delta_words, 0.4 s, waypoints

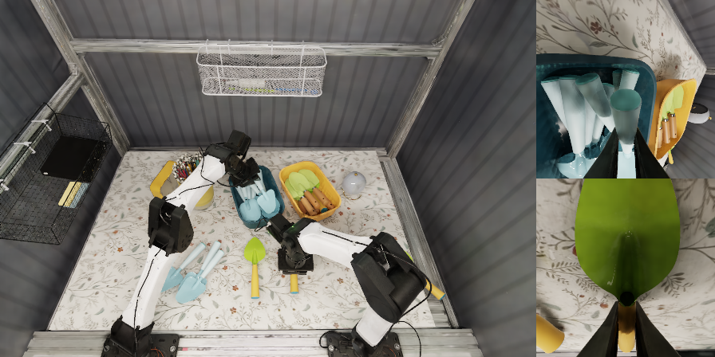R 82 873 317, 0 100 -1, 100 0 -1, 21. L -44 802 625, 44 85 28, 81 -51 29, 21. Camera 893, 0 79 62, 100 0 0

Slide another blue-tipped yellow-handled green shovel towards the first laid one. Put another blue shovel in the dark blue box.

R right 0 open 15 L left 4 down 3 near 2 tipnear 1 tipleft 1 open 15
